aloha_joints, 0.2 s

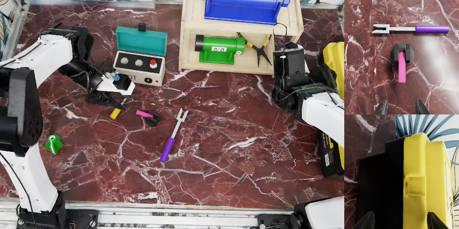R joints 12 87 49 -14 55 -24, 362 -367 143, 50 -74 -45, -2 -53 85, 57. L joints -5 113 80 -66 44 107, 313 155 83, -22 -67 -71, -95 33 -2, 33. Camera -49 19 822, 41 0 -91, 2 -100 1
[-0.096, 1.976, 1.392, -1.152, 0.763, 1.864, 0.35, 0.217, 1.512, 0.849, -0.236, 0.966, -0.427, 0.61]

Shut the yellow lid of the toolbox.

[-0.096, 1.976, 1.392, -1.152, 0.763, 1.864, 0.36, 0.219, 1.546, 0.819, -0.209, 1.011, -0.422, 0.60]
